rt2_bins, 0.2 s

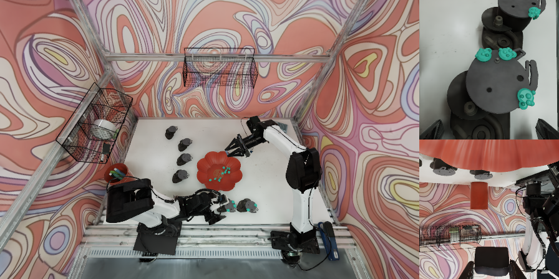R 329 13 193, -34 85 -41, -93 -38 -1, 30. L 111 29 25, 28 -73 -62, -93 -37 0, 85. Camera -143 55 895, 61 7 -79, 10 -99 0

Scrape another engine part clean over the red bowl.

0 128 128 128 128 128 128 255 129 125 123 128 128 128 22
